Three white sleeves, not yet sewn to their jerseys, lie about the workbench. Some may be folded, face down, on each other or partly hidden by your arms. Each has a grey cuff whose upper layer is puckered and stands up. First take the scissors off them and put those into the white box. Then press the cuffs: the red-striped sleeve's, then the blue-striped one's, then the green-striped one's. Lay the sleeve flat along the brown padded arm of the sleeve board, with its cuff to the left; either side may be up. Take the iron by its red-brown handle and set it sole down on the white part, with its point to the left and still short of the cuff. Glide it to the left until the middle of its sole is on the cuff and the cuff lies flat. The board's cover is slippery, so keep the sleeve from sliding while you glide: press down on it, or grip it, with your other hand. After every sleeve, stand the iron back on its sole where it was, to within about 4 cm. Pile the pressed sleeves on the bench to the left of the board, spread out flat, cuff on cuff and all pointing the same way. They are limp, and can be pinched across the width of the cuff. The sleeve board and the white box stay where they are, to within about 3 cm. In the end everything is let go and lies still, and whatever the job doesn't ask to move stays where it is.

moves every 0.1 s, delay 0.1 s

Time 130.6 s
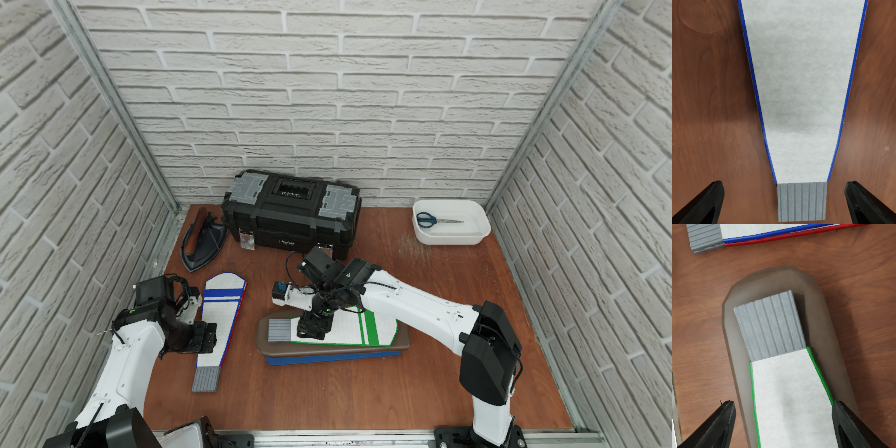C551 R491685323455589495522516596068 L417695321501598522600499501081

R550495500482528503493 L472470583514503501500
R549494500483528505493 L473471581513503501500
R547494502484528507493 L473471581513503501500
R545494502484528509493 L473472580512503500500
R544494502485528510493 L473477579512503500496
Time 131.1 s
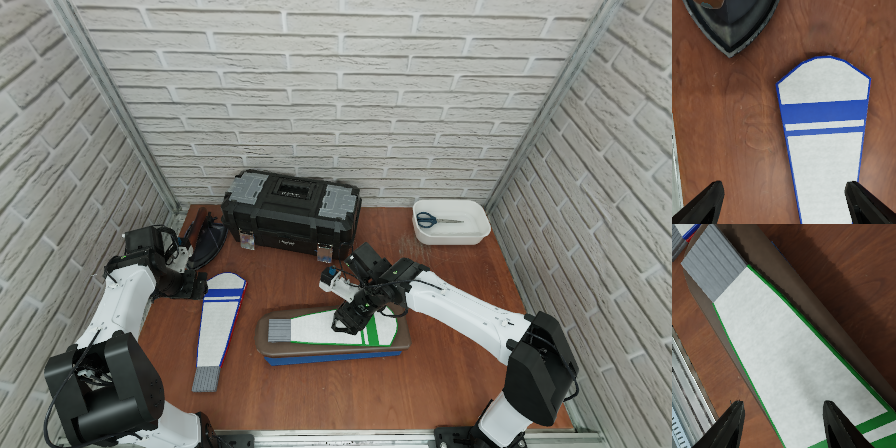C551 R513685324450587495554536576055 L407685352501594535600500498081

R543494502486528511493 L473483578511503500500
R542494502487527513493 L475493574509503499493
R542494503488527514493 L476501572508503499493
R539494503489525514493 L480505559507503499493
R537494503491524514493 L483506547506502499493
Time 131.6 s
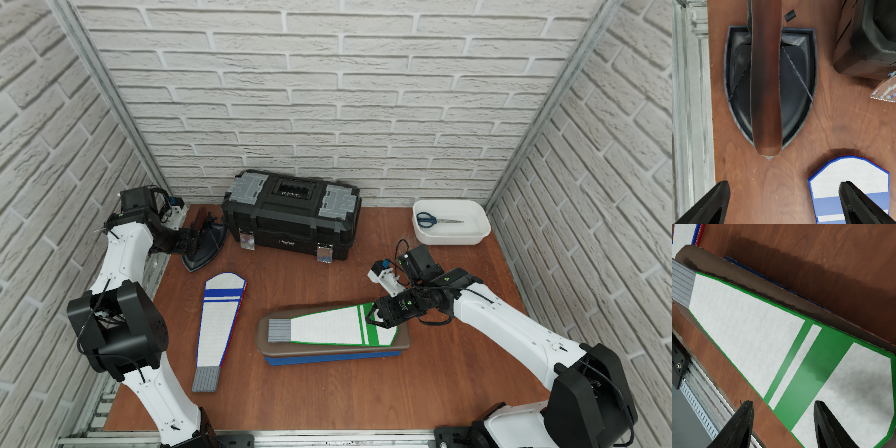C551 R533685325439579504573553544042 L397683382502589546600500495070

R527494501493518513493 L490502526504502499494
R520495500495514511493 L493498515503501500500
R508495500497507508493 L495497507
R502497499498503505493 L495497506
R498497499499501504493 L495498507
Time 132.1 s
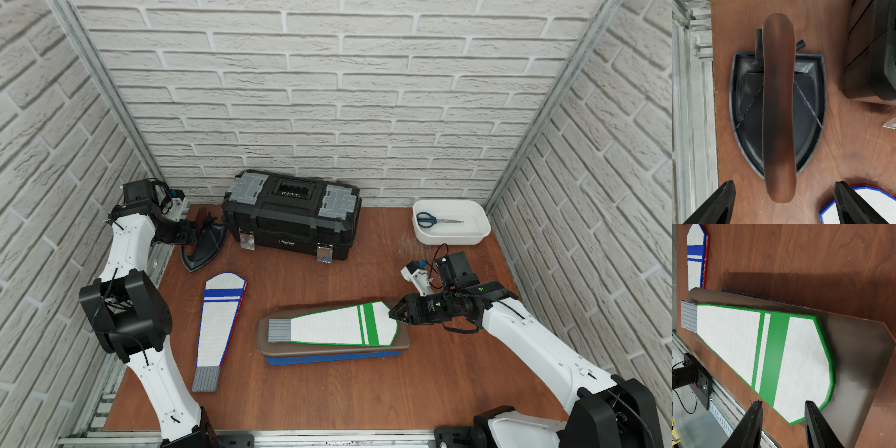C551 R541684326433573512573563526029 L396684387503588547600499494065

R499498498499500503493 L495498507
R499499498499500502493 L495499506
R499499498500500501493 L497501504
R499499498500500501493 L498501503
R500499499500500501493 L499500503
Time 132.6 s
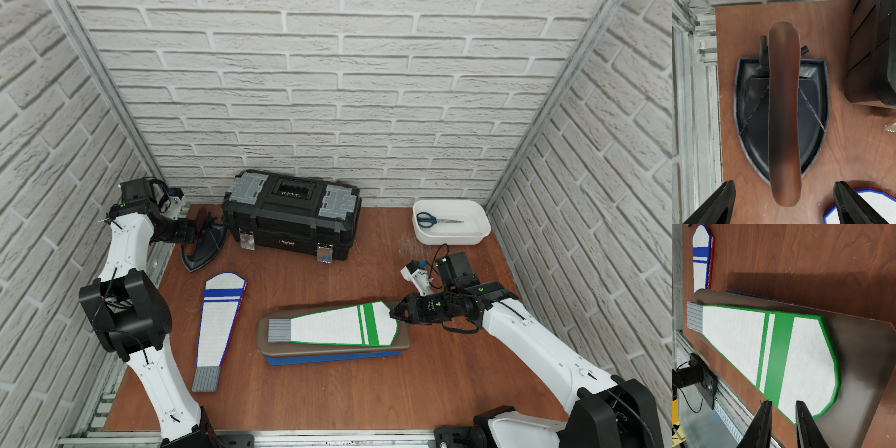C551 R541683326432572512572564525017 L395684388503588548600500494065

R500499500500500501493 L500499503
R500500500500500500495 L500499502
R500501500500500500495
R500501500500500500495
R500501500500500500495
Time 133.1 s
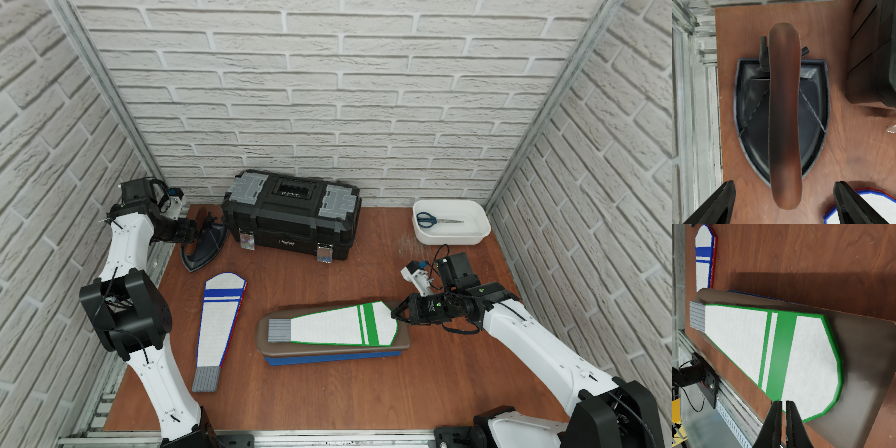C551 R540683326431572512572565525003 L395684388503588548600500494065

hold
hold
hold
R498511501500500500506 L500508505
R496521501 L500517509
R496526501 L501528515
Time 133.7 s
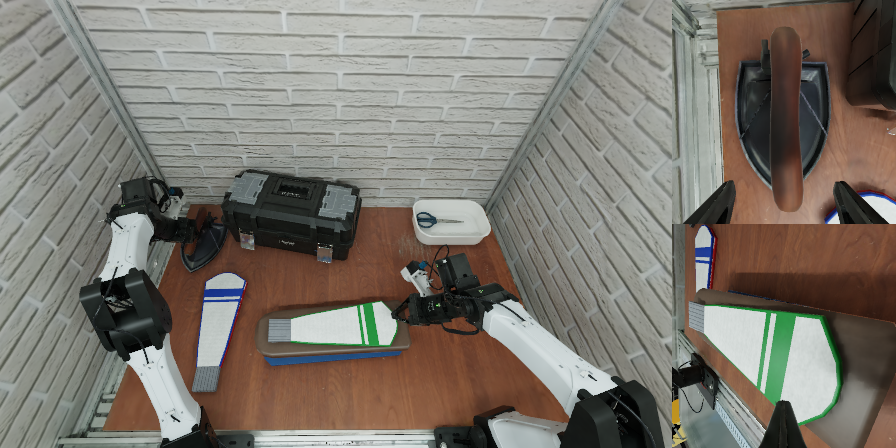C551 R540685326431571512572565525000 L394685389503587549600500494065

R496525504 L501535519
R496521505 L501535519500500500495
R496519505 L502530519501500500495
R497519504 L504521518502500500493
R497520503 L504515517502499500493
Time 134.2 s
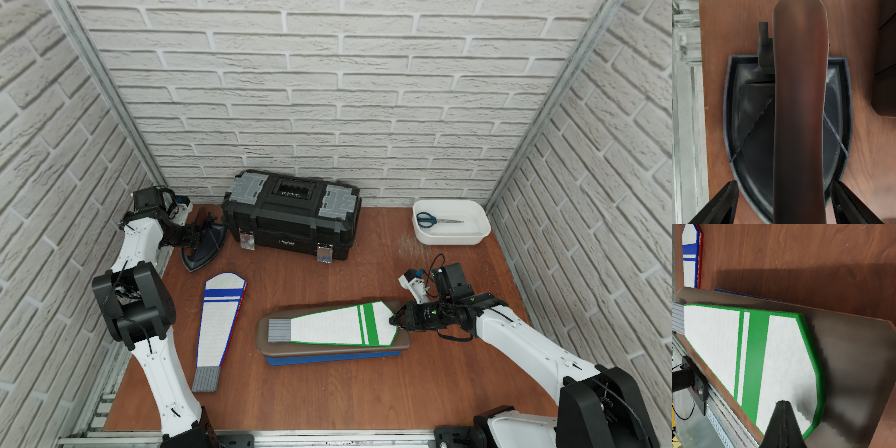C551 R540693326431571512572565524000 L393698394504588547600499493060

R497515502 L503508513502499500493
R498512501 L503504508
R500512499498499496500 L503501504
R501512499497500496500 L504500503
R502512498497500496500 L504500502
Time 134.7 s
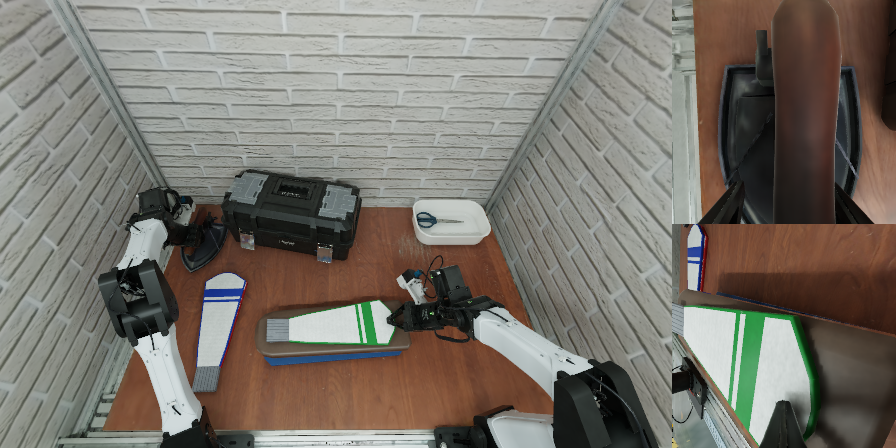C551 R539694327429569514570567527000 L393701397504587549600500493052

R502512498497500496500 L504501502
R502512498497500496500 L503500501
R503511497497500495500 L502501501
R504511496497500495500
R505511496497501495500
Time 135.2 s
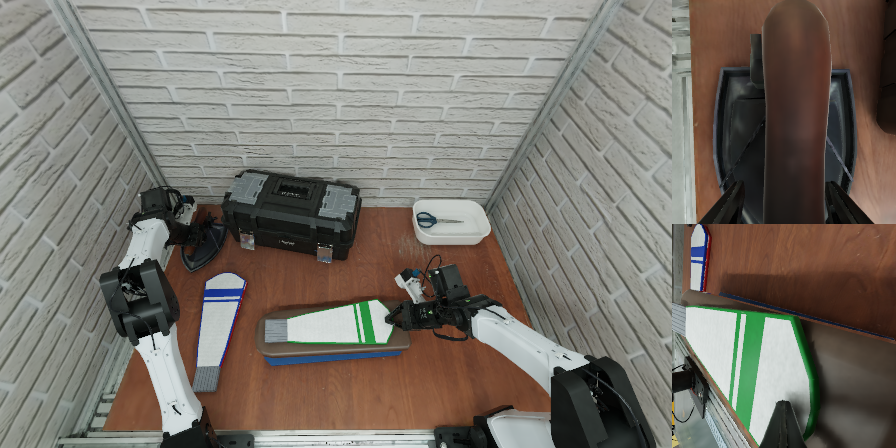C551 R538694327428568513568568528000 L394701398504587549600499494052

R506511496497501495500
R506511496497501495500
R506511495497501495500
R506511496497501495500
R506511496497501495500
R506511496497501495500
R506511496497501495500
R506510496497501495500 L502500501500501501491
R506510496497501495500 L503499503500501500491
R506510496497501495500 L504500503500501500460
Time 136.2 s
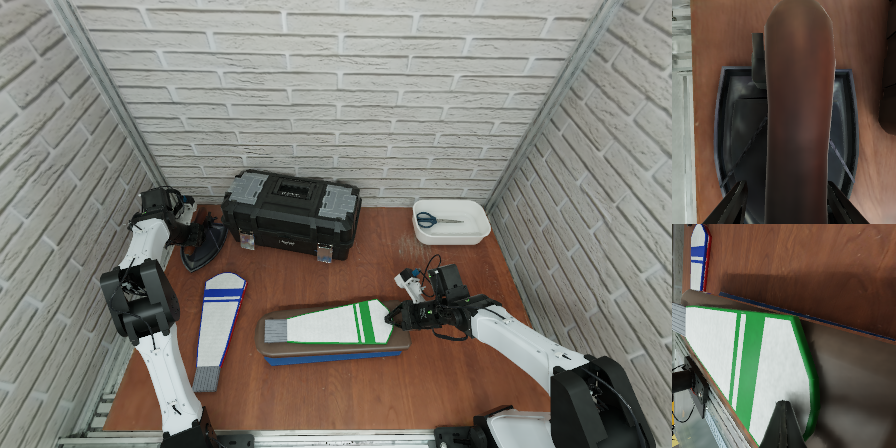C551 R538694327428568513568568528000 L394701398503587549600500494044

R505510496498501495500 L503500502500501500460
R505510496498501495500 L499501499500500501472
R506510496497501495500 L497501499500500501474
R506510496497501495500 L498501499500500501473
R506510496497501495500 L498501499500500501473
R506510496497501496500 L495488497
R506510496497501496500 L493476495501499501490
R506510496497501495500 L489451492502498501490
R506510496497501495500 L487428489503497501490
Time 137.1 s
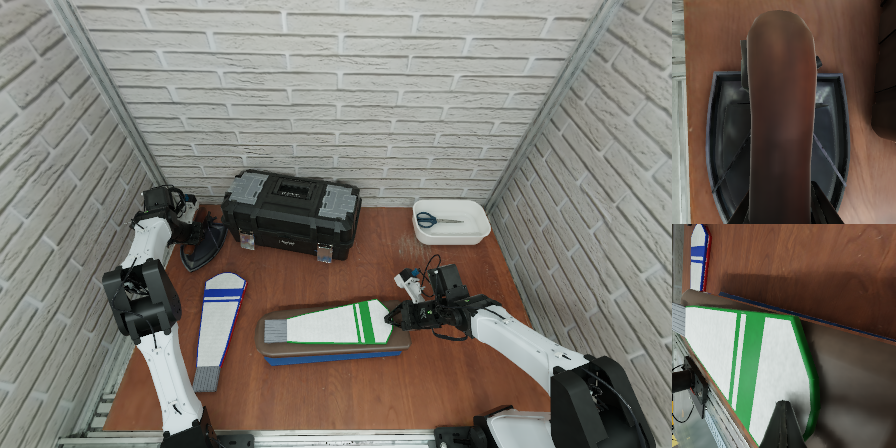C551 R538694328428568513568567528000 L396701399505587549600499493027

R506510496497501496500 L485408474504497501490
R506510496497501496500 L484391464509497501490
R506510496497501496500 L487379454514498501490
R506511496497501495500 L492366444517499502490
R506511496497501495500 L510357442521506503490
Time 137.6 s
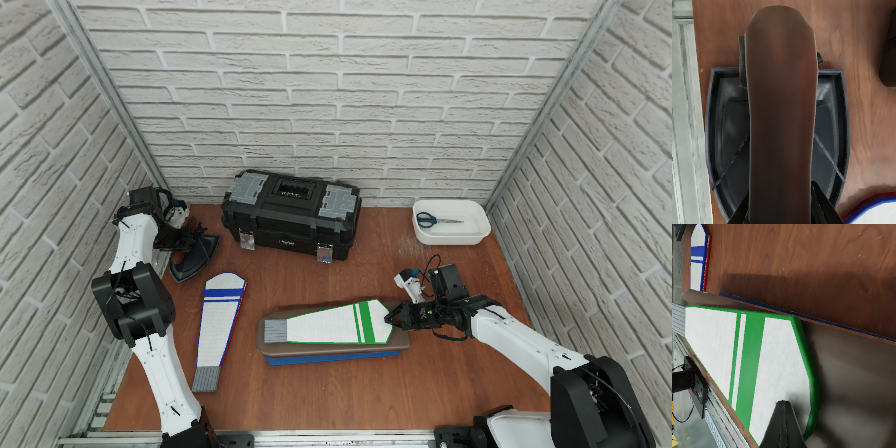C551 R538694328428568513568567528000 L391696380507595530600493499027

R506510496497501495500 L526351449526514505490
R506510496497501495500 L549362467531525505490
R506510496497501496500 L569380480532533503490
R506510496497501496500 L584403488530539500490
R506510496497501495500 L593423490526542496490
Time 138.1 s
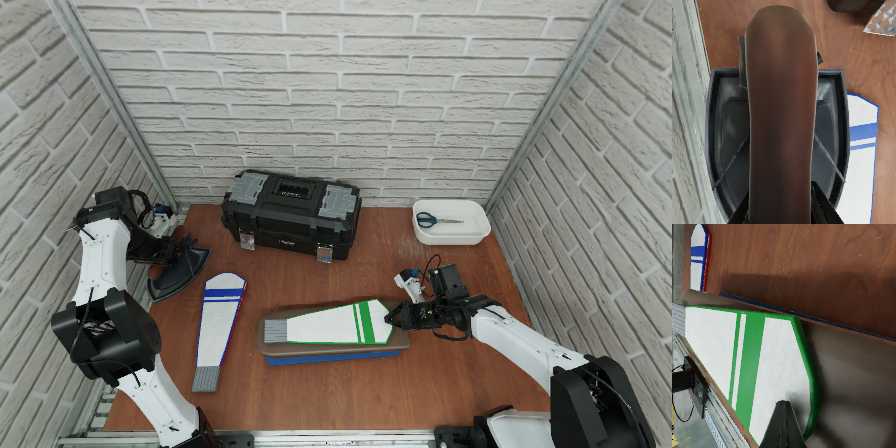C551 R538694328428568513568567528000 L398674360508596528599496484027

R506510496497501495500 L595434489524542494490
R506510496497501496500 L591435486523541493490
R506510496497501496500 L587431484524539492490
R506510496497501496500 L585428483525538491490
R506510496497501495500 L586428481525537490490
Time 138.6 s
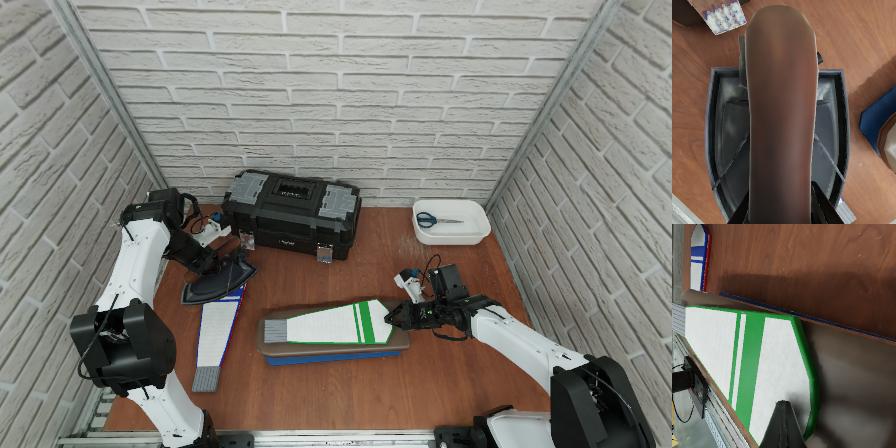C551 R538694328428568513568567528000 L431673354524596516577491437027

R506510496497501495500 L589432477523538488490
R506510496497501495500 L591436473520538486490
R506510496497501496500 L591439469517538484490
R506510496497501496500 L590441466515536483490
R506510496497501496500 L589441465514535482490
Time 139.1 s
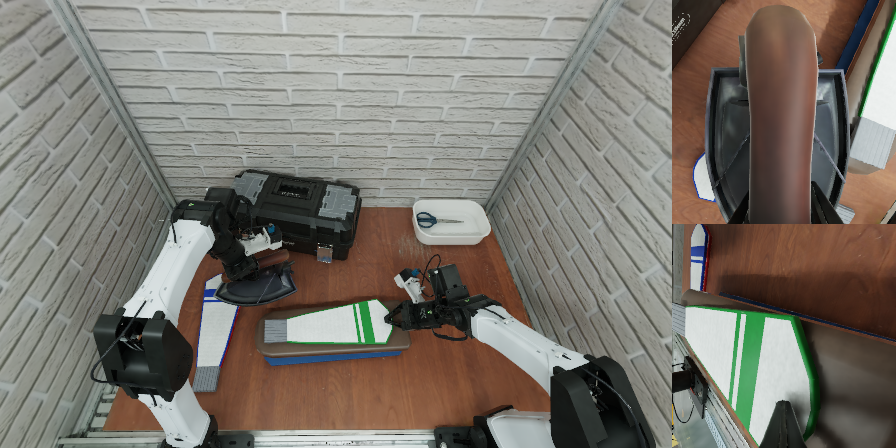C551 R538694328428568513568567528000 L457671348528596506545493411027

R506510496497501495500 L583444466513528482490
R506510496497501495500 L576446468513521481490
R506510496497501495500 L568452469512513480490
R506510496497501496500 L563457469511507480490
R506510496497501496500 L560462468510502480490
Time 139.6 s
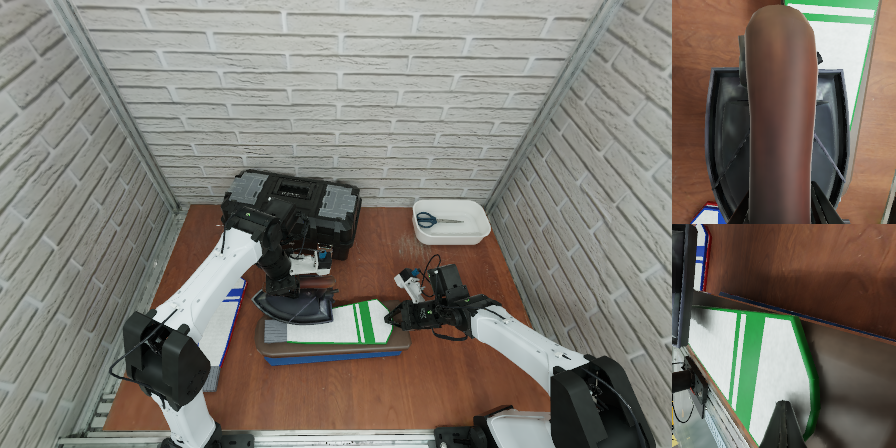C551 R538694328428568513568567528000 L483671336529596497513492401027

R506510496497501495500 L558460465510500480490
R506510496497501495500 L553455468511498479490
R506510496497501495500 L550454472511498479490
R506510496497501495500 L536454481509498480490
R506510496497501495500 L525453491508498481490
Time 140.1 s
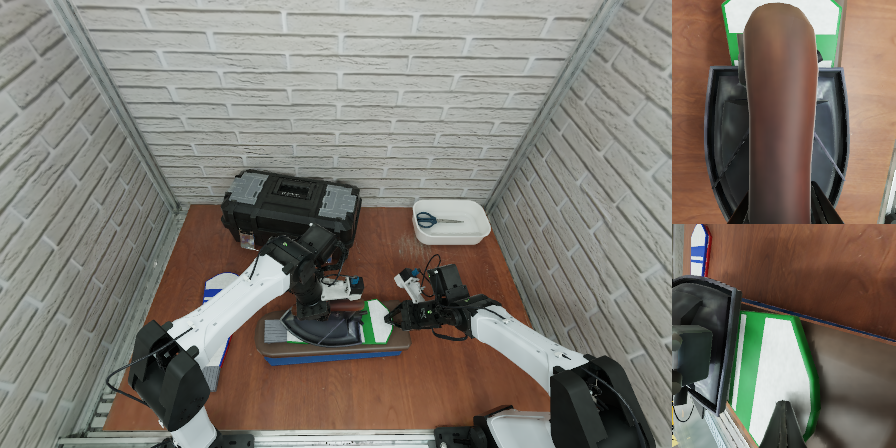C551 R538694328428568513568567528000 L499676325530595498511494401027

R506510496497501496500 L516452496508499482490
R506510496497501495500 L513452497508500482490
R506510496497501495500 L513452497508499482490
R506510496497501495500 L513452498508499482490
R506510496497501495500 L513453497508500482490
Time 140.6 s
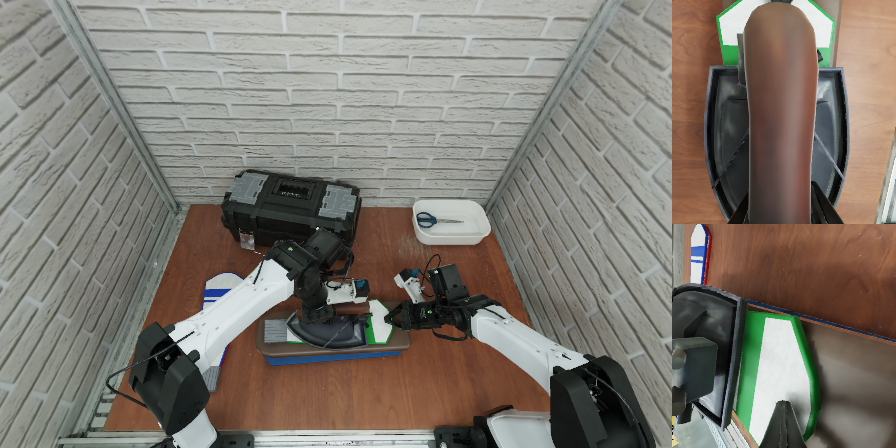C551 R538694328428568513568567528000 L501676324531595499514494401027

R506510496497501495500 L513454497508502483490
R506510496497501495500 L513458497508503484490
R506510496497501496500 L514465498506503486490
R506510496497501495500 L513474501505502489490
R506510496497501495500 L511483503503502492490
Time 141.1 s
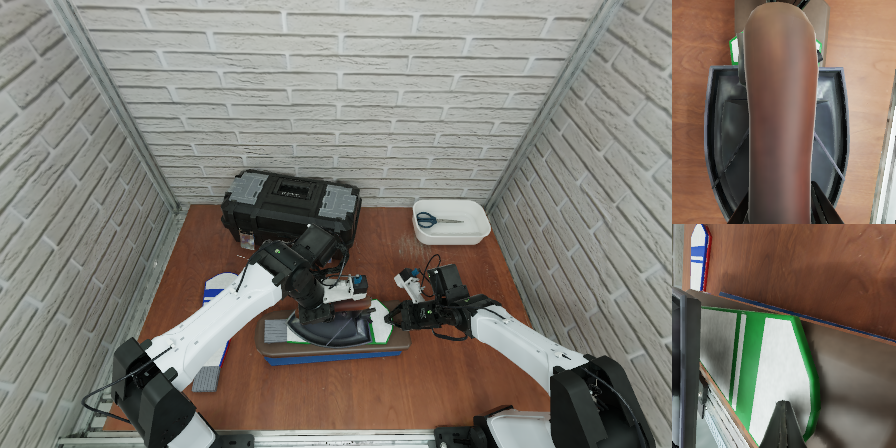C551 R538694328428568513568567528000 L502667322539592503513497401027

R506510496497501495500 L509490506503501494490
R506510496497501495500 L507493507503501496490
R506510496497501495500 L506495505503501497490
R506510496497501495500 L505496504502501498490
R506510496497501495500 L503498503
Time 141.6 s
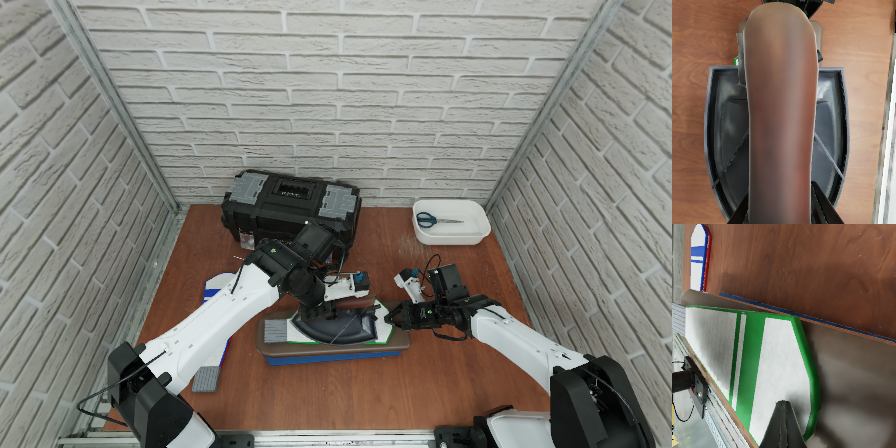C551 R538694328428568513568567528000 L504665322543590504512498401027

R506510496497501495500 L502499502
R506510496497501495500
R506510496497501495500
R506510496497501495500
R506510496497501495500
R506510496497501495500
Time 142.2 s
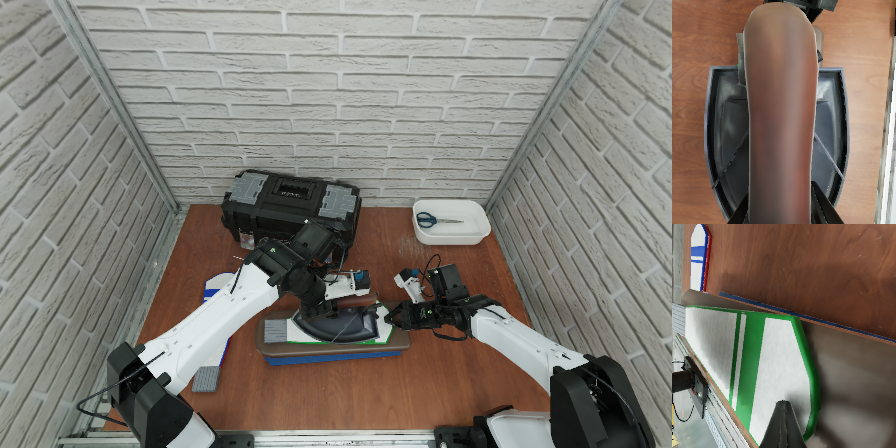C551 R538694328428568513568567528000 L504664323544589505512499401027

R506510496497501495500
R506510496497501495500
R506510496497501496500
R506510496497501495500
R506510496497501495500 L501511501
R506510496497501495500 L502520501
R506510496497501495500 L503531501
R506510496497501495500 L502541499499500500490
R506510496497501495500 L498541497
R506510496497501495500 L496535496
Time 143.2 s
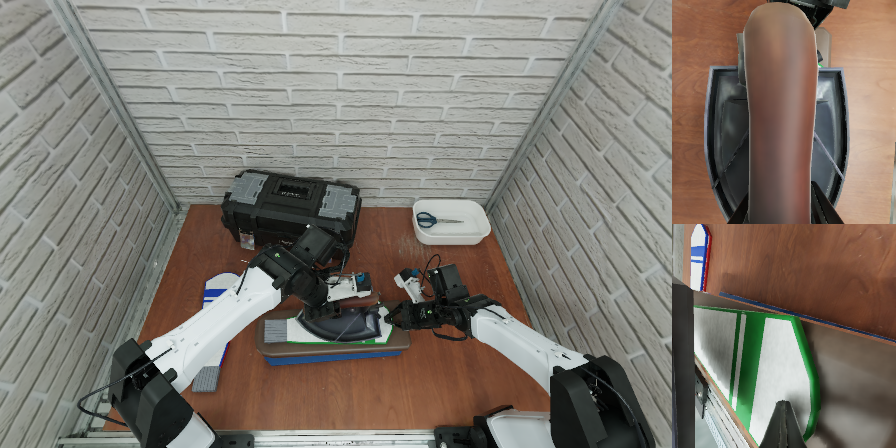C551 R538694328428568513568567528000 L506672324546589505512500401027

R506510496497501496500 L497527497
R506510496497501495500 L499523499
R506510496497501495500 L500523499
R506510496497501496500 L498524498
R506510496497501495500 L497520496
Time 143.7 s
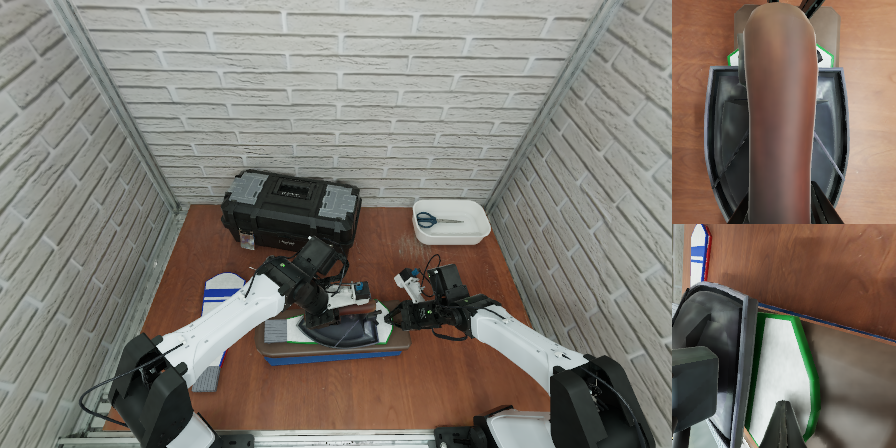C551 R538694328428568513568567528000 L506678325546589506512500401027

R506510496497501495500 L496516495
R506510496497501495500 L486513493
R506510496497501496500 L476513491498499502490
R506510496497501495500 L468513488497500503490
R506510496497501495500 L459514486497499505490
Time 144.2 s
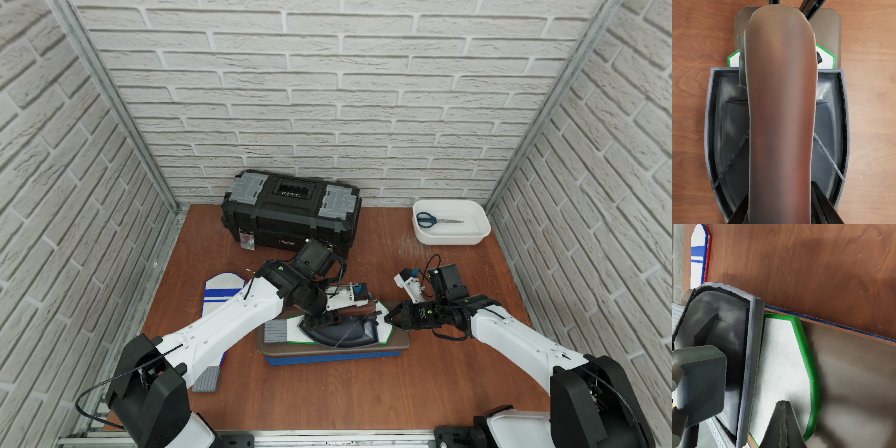C551 R538694328428568513568567528000 L505679324549587506511501401027

R506510496497501495500 L453515485496499506490
R506510496497501495500 L451515482495500506490
R506510496497501496500 L452514479494501506490
R506510496497501495500 L455514476493502506490
R507510496497501495500 L457515473492502506490
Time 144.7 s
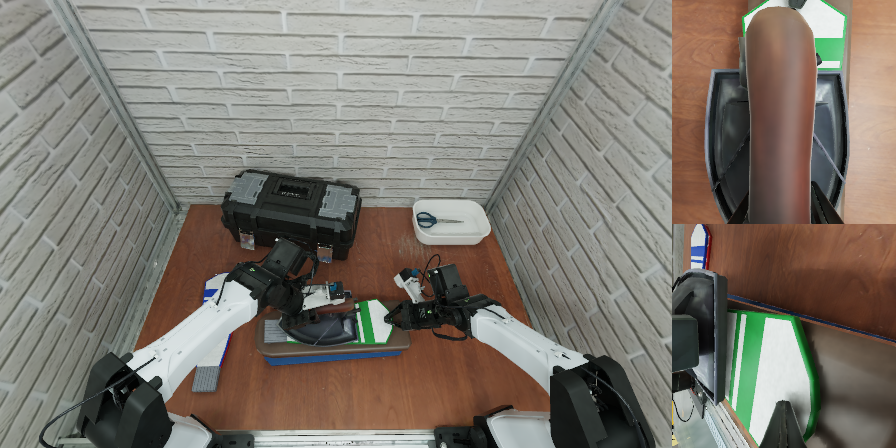C551 R538694328428568513568567528000 L492678326548587510513504401027

R507510496497501495500 L457517470490502505490
R507510496497501495500 L457517469489502505490
R506510496497501495500 L457518468488502505490
R507510496497501495500 L458518467488502505490
R507510496497501495500 L460517465487503504490
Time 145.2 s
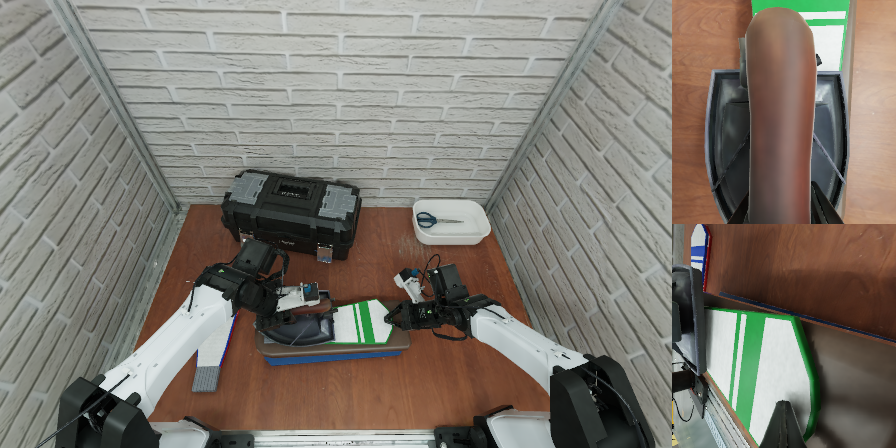C551 R537694328428568513568567528000 L477678325545588512514506401027

R507510496497501495500 L463517463486503503490
R507510496497501495500 L466517462485503502490
R507510496497501495500 L478517462485504501490
R507510496497501495500 L489517463485504500490
R507510496497501495500 L497517463484504500490
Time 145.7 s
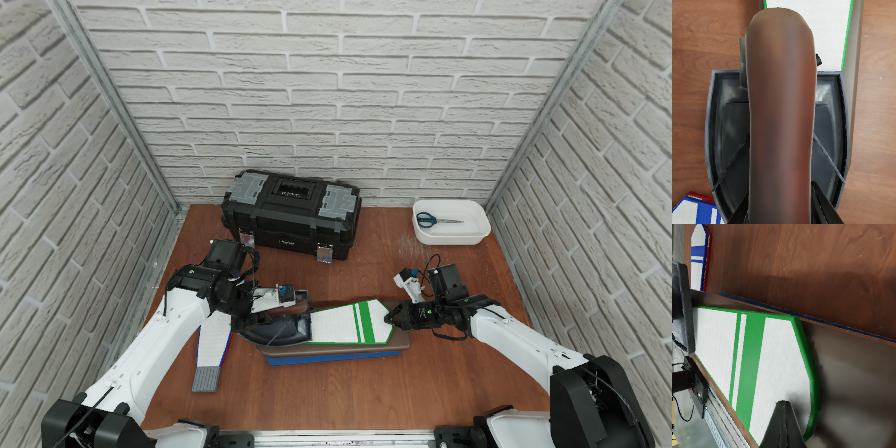C551 R537694328428568513568567528000 L465677325543589514515509401027

R507510496497501495500 L499518464484503499490
R507510496497501495500 L499518464483502499490
R507510496497501495500 L498518464483501500490
R507510496497501495500 L498517465483501500490
R507510496497501495500 L497515470485500501490
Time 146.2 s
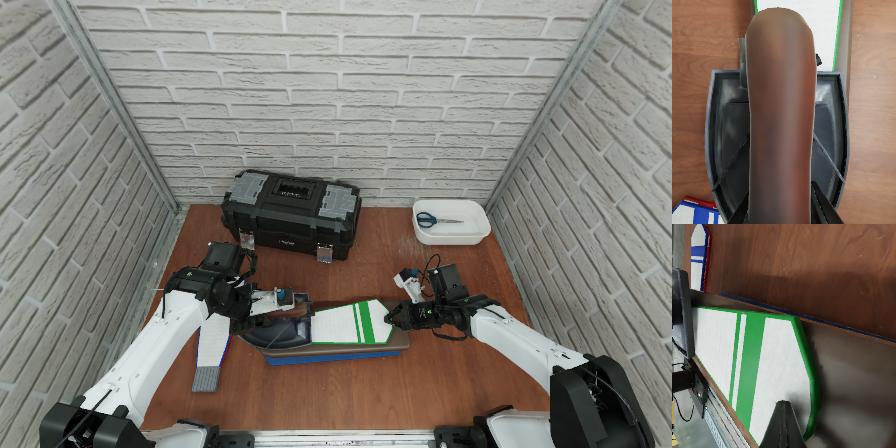C551 R537694328428568513568567528000 L466678322545588512512507401027

R507510496497501495500 L495513475487500503490
R507510496497501495500 L494511480489500504490
R507510496497501495500 L493509483490500505490
R507510496497501495500 L493509485491499505490
R507510496497501495500 L493508487492499505490
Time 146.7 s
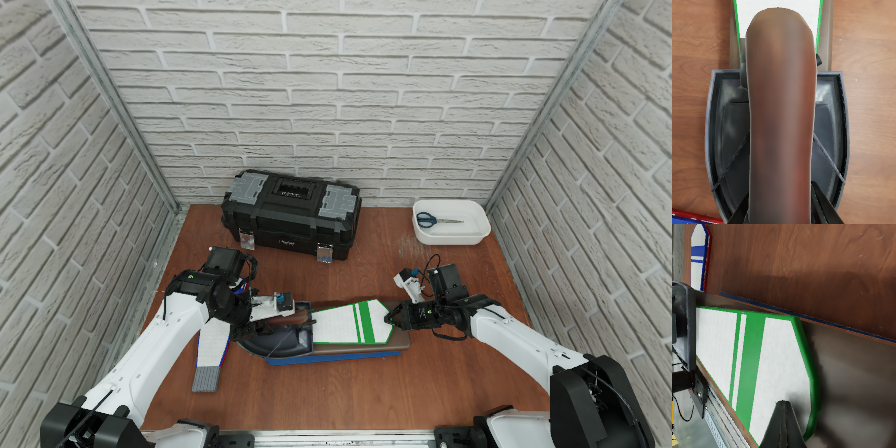C551 R537694328428568513568567528000 L467680319548588506512501401027

R507510496497501495500 L493508489494499504490
R507510496497501495500 L494507491495500504490
R507510496497501495500 L494507492495500504490
R507510496497501495500 L494507492495500504490
R507510496497501495500 L494507493495500504490
R507510496497501495500 L494507493496500504490
R507510496497501495500 L494507493496500504490
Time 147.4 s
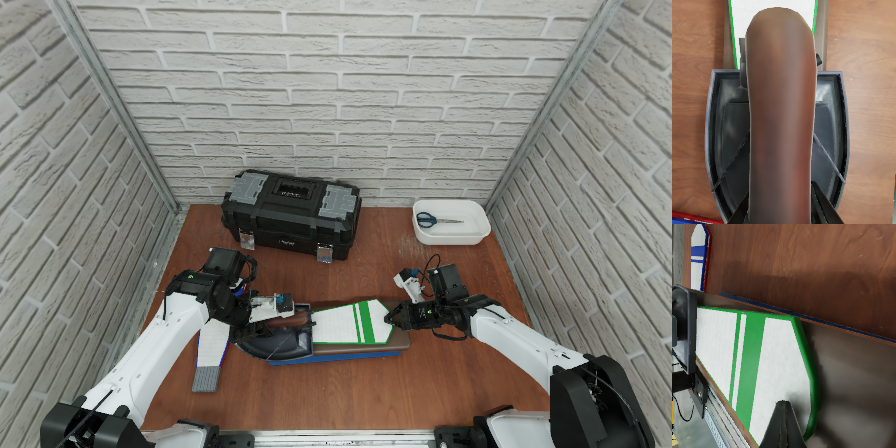C551 R537694328428568513568567528000 L467680318548588505512499401027

R507510496497501495500 L495506494496500504490
R507510496497501495500 L495506495496500504490
R507510496497501495500 L495506495497500504490
R507510496497501495500 L495506495497500504490
R507510496497501495500 L495506496497500503490
R507510496497501495500 L495506496497500503490
R507510496497501495500 L495506496497500503490
R507510496497501495500 L496505496497500503490
R507510496497501495500 L496505496497500503490
R507510496497501495500 L496505496497500503490
R507510496497501495500 L496505496497500503490
R507510496497501495500 L496505496498500502490
R507510496497501495500 L497505496498500502490
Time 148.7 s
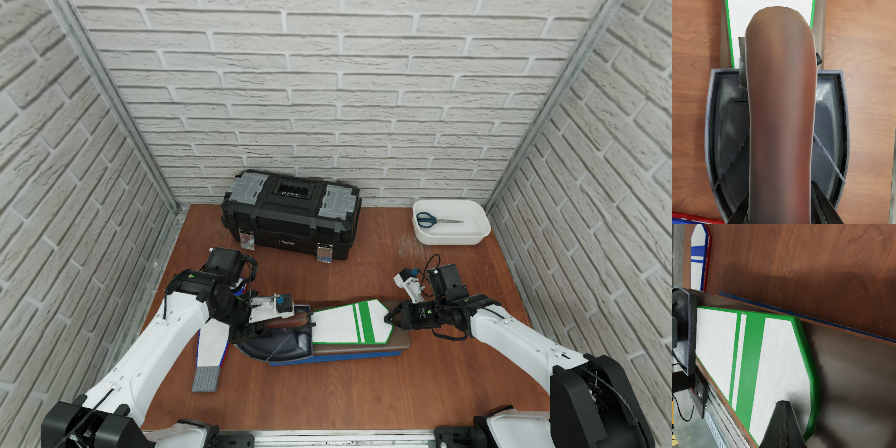C551 R537694328428568513568567528000 L466680317547588504512498401027

R507510496497501495500 L497505496498500502490
R507510496497501495500 L497505496498500502490
R507510496497501495500 L497505496498500502490
R507510496497501495500 L497505496498499502490
R507510496497501495500 L497505496498499502490
R507510496497501495500 L497495496497499502490
R507510496497501495500 L497484496498499502490
R507510496497501495500 L497468496498499502490
R507510496497501495500 L499453496
R507510496497501495500 L497432504501493496490
R507510496497501495500 L498415513506489492490
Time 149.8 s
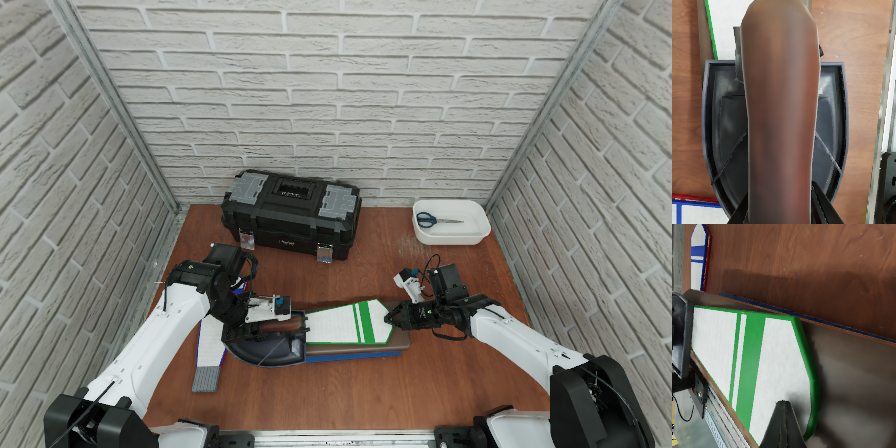C551 R537694328428568513568567528000 L461677314536593494510490401027

R507510496497501495500 L490422531512480486490
R507510496497501495500 L483434549520472482490
R507510496497501495500 L476451556522467481490
R507510496497501495500 L473460556521466482490
R507510496497501495500 L473461558523467484490
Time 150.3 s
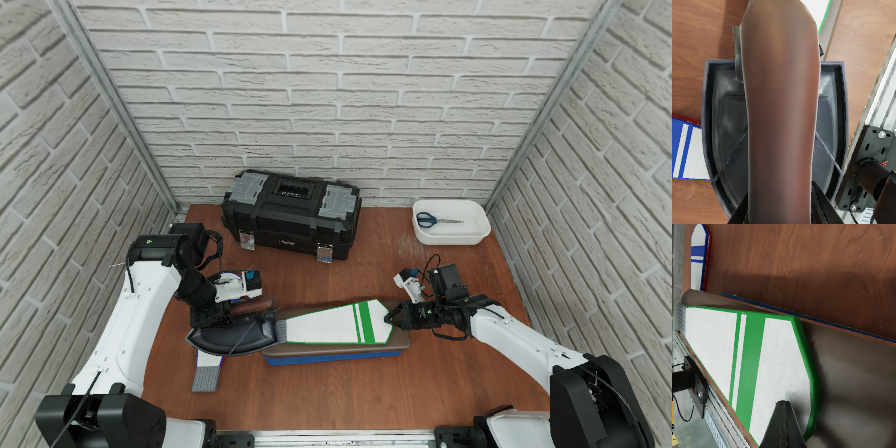C551 R537694328428568513568567528000 L444667318529596496536485408027

R507510496497501495500 L472457565527466486490
R507510496497501495500 L469454573532466488490
R507510496497501495500 L465453580535465491490
R507510496497501495500 L461452584537465493490
R507510496497501495500 L457451587538465496490
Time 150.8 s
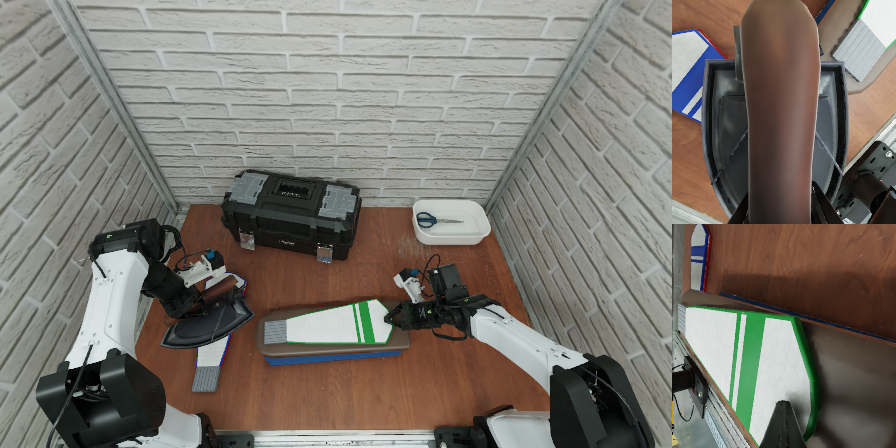C551 R537694328428568513568567528000 L424670327528596504573481435027

R507510496497501495500 L453448589539464498490
R507510496497501495500 L450445590539464500490
R507510496497501495500 L447443594540464502490
R507510496497501495500 L444442597541464505490
R507510496497501495500 L450444600542469506490
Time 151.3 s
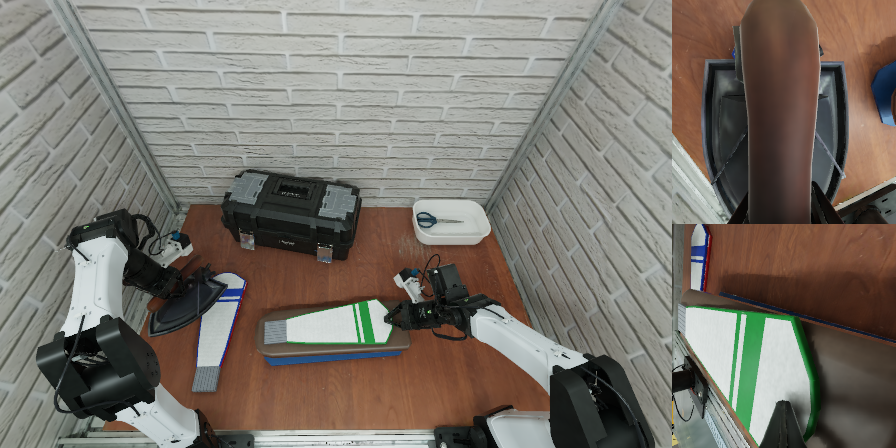C551 R537694328428568513568567528000 L405675340518598511594486470027

R507510496497501495500 L455446603542474507490
R507510496497501495500 L465447606543481506490
R507510496497501495500 L473447608544486506490
R507510496497501495500 L479447609545491507490
R507510496497501495500 L485445610545494507490
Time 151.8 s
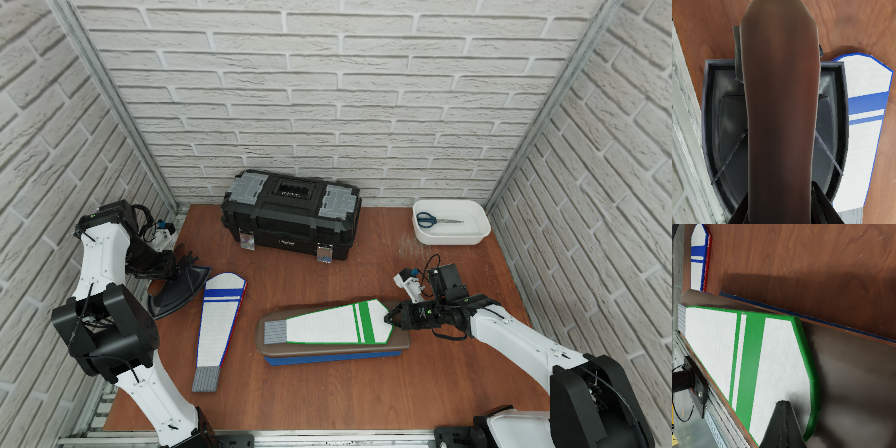C551 R537694328428568513568567528000 L395685354511599511599490491027

R507510496497501495500 L489440608545497507490
R507510496497501495500 L491435606546498506490
R507510496497501495500 L490424593547498506490
R507510496497501495500 L490418580546497506490
R507510496497501495500 L491416568543497505490
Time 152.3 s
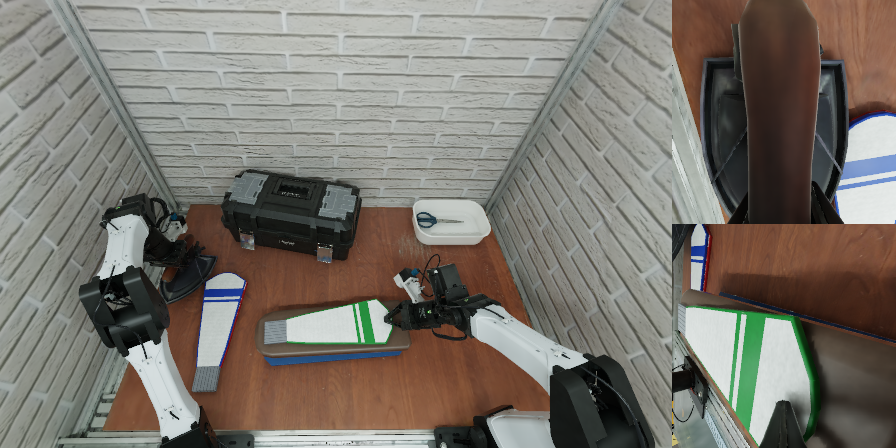C551 R537694328428568513568567528000 L394695369508599513599492492027

R507510496497501495500 L492414564542498504490
R507510496497501495500 L492414564542498504490
R507510496497501495500 L492414564542498504490
R507510496497501495500 L491416564542499505490
R507510496497501495500 L492420563541500505490
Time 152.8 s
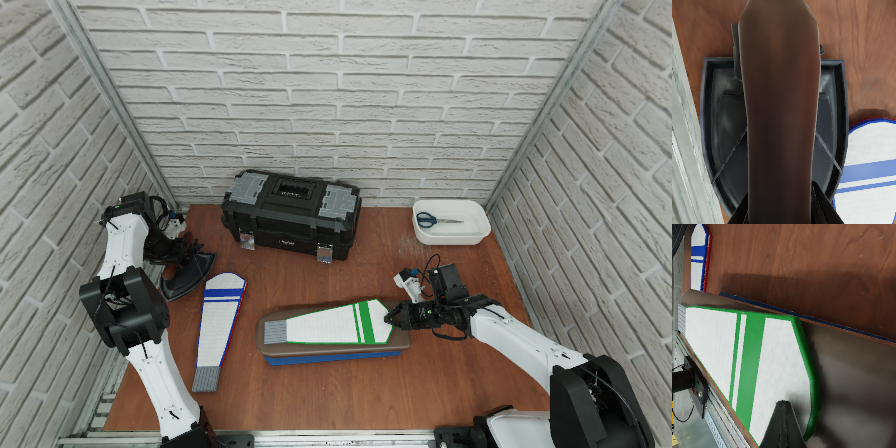C551 R537694328428568513568567528000 L393693370508598516600492495027

R507510496497501495500 L492427558539502505490
R507510496497501495500 L492434552535502506490
R507510496497501495500 L492442545532503506490
R507510496497501495500 L491449540528502507490
R507510496497501495500 L490459538525502507490
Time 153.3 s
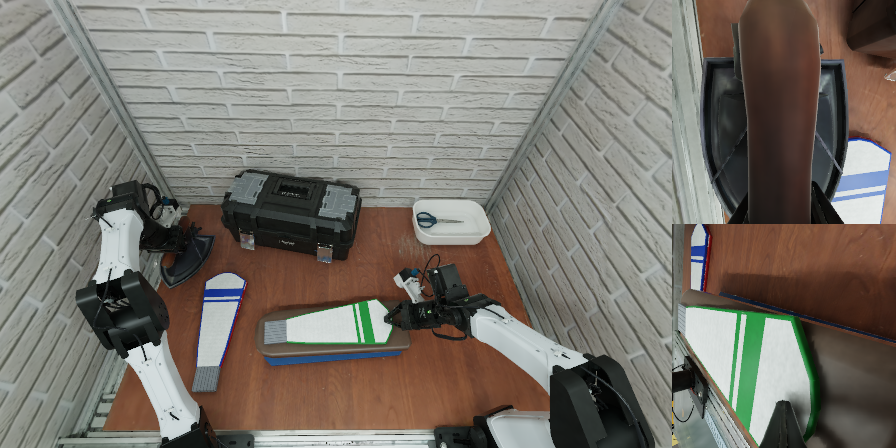C551 R537694328428568513568567528000 L394683376509595529600492496027

R507510496497501495500 L488471537521501507490
R507510496497501495500 L487483535518501507490
R507510496497501495500 L486491533515500507490
R507510496497501495500 L486494530513500506490
R507510496497501495500 L488495527512500506490
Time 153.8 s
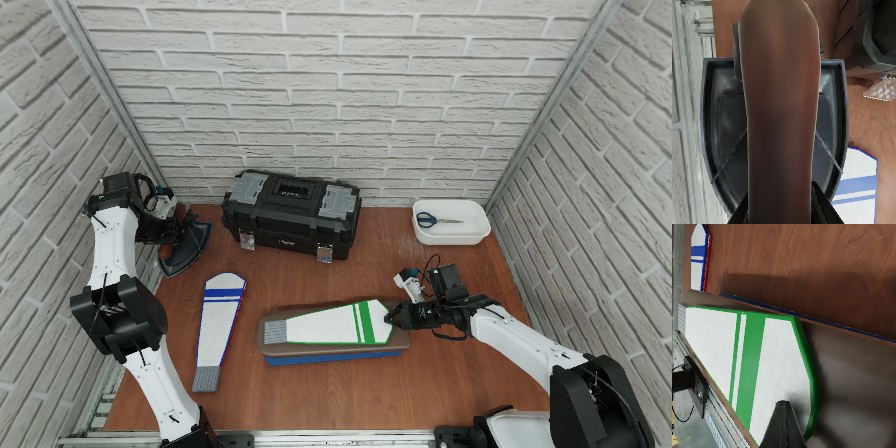C551 R537694328428568513568567528000 L394675378508592539600494494027

R507510496497501495500 L489496525511500505490
R507510496497501495500 L489497523510500505490
R507510496497501495500 L490498521509500504490
R507510496497501495500 L492499518507500504490
R507510496497501495500 L493500514506500503490
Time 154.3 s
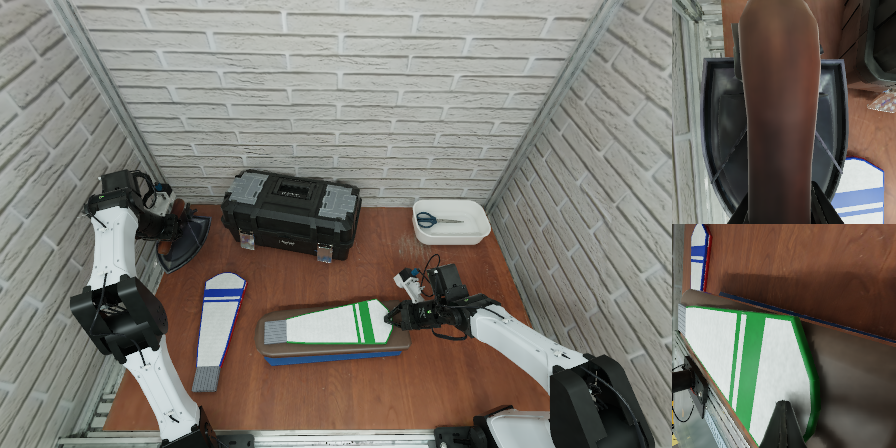C551 R537694328428568513568567528000 L393674382506590544600496494027

R507510496497501495500 L494502512504500502490
R507510496497501495500 L495503509503500502490
R507510496497501495500 L497504506
R507510496497501495500 L497505505
R507510496497501495500 L498505504
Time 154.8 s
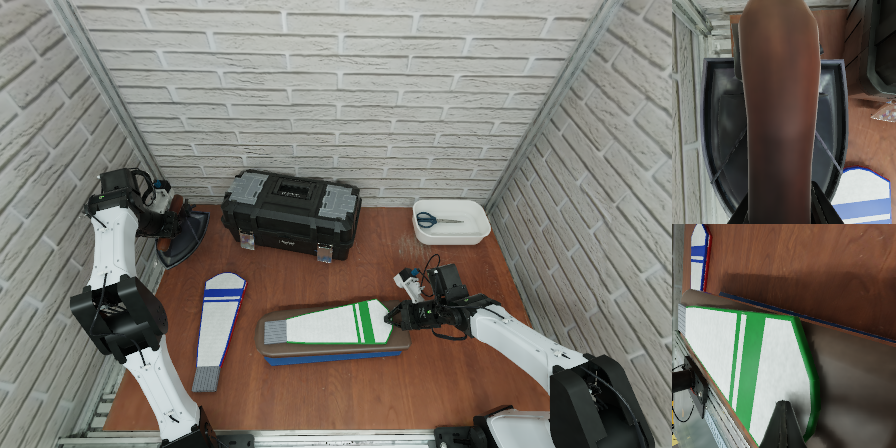C551 R537694328428568513568567528000 L392673384504588547600498494027

R507510496497501495500 L498503504
R507510496497501495500 L498503504
R507510496497501495500 L498503504
R507510496497501495500 L498502504
R507510496497501495500 L498500504
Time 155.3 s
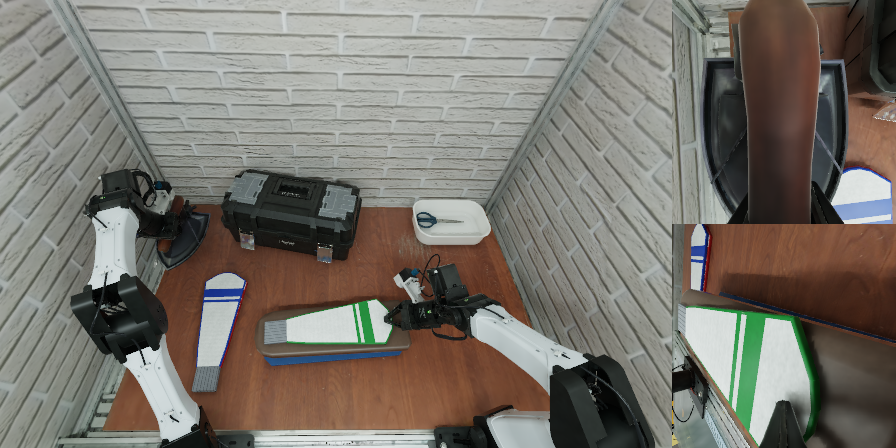C551 R537694328428568513568567528000 L392675384505588547600498494027

R507510496497501495500 L498498504
R507510496497501495500 L498497504
R507510496497501495500 L498496504
R507510496497501495500 L498496504
R507510496497501495500 L498496504
R507510496497501495500 L500505509
R507510496497501495500 L503514515501500501490
R507510496497501495500 L506526523500500501490
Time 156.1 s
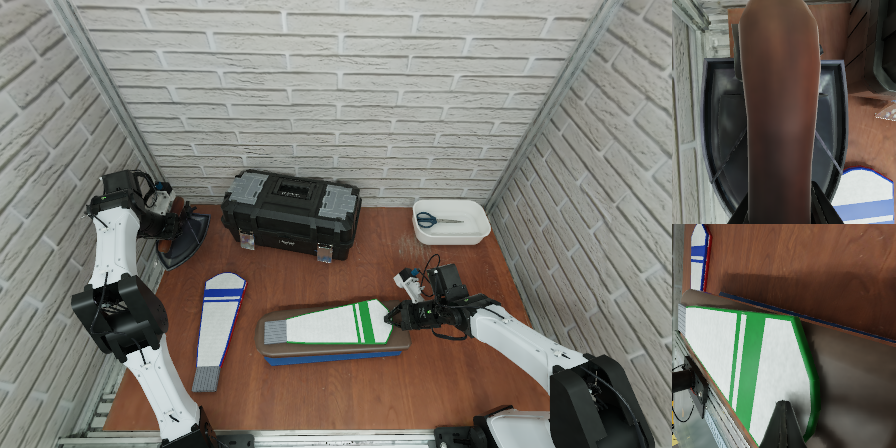C551 R537694328428568513568567528000 L392676384504589546600498494027

R507510496497501495500 L508536528498500501490
R507510496497501495500 L509540529
R507510496497501495500 L508535529498498500490
R507510496497501495500 L503519524501497501490
R507510496497501495500 L498505521504497502490
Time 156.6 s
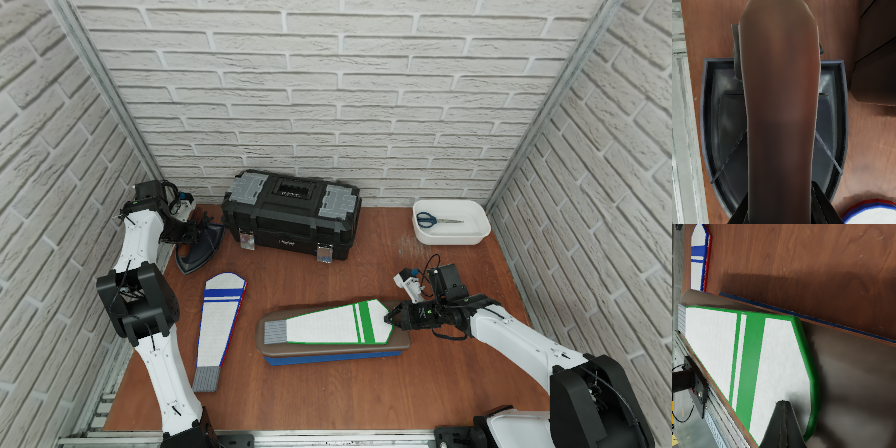C551 R537694328428568513568567528000 L397696392507592539599496491027

R507510496497501495500 L494495515506496503490
R507510496497501495500 L492492512506496503490
R507510496497501495500 L492497510506496503490
R507510496497501495500 L493505506504497502490
R507504496497501495500 L495510501502497501490
